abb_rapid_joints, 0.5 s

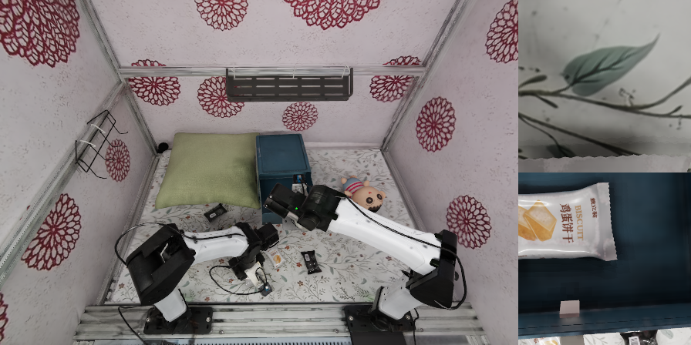R joints 58 93 93 -76 27 56, 234 -60 240, 51 -6 -86, -1 -100 7, 30. L joints -55 95 51 -49 0 91, 147 101 29, -2 3 -100, -57 82 4, 40. Camera -128 58 885, 64 0 -77, -1 -100 -1
T_ROB_R: MoveAbsJ [58.5,92.8,92.6,-76.2,26.6,55.5], vmax, fine, tool0;
T_ROB_R: g_MoveTo 29.6;
T_ROB_L: MoveAbsJ [-54.5,95.0,51.4,-49.2,0.1,90.6], vmax, fine, tool0;
T_ROB_L: g_MoveTo 40.1;

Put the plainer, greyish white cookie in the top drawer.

T_ROB_R: MoveAbsJ [65.8,83.7,67.9,-49.5,26.6,49.6], vmax, fine, tool0;
T_ROB_R: g_MoveTo 48.2;
T_ROB_L: MoveAbsJ [-40.7,78.0,53.3,-59.6,8.3,96.3], vmax, fine, tool0;
T_ROB_L: g_MoveTo 37.7;
